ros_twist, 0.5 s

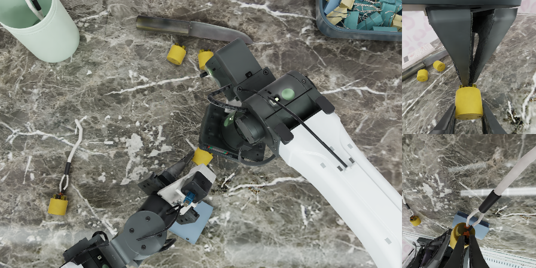R 309 -33 119, -11 34 -93, -28 -91 -30, 7. L 281 -4 98, 73 -57 -37, -67 -71 -24, 31. Camera 225 4 768, 16 -2 -99, -1 -100 2

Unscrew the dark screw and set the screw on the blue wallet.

right_twist: {linear: {x: -0.001, y: 0.001, z: 0.000}, angular: {x: 0.00, y: 0.00, z: 0.00}}
right_gripper: {position: 0.001}
left_twist: {linear: {x: -0.001, y: -0.001, z: 0.001}, angular: {x: 0.01, y: 0.00, z: -0.01}}
left_gripper: {position: 0.000}
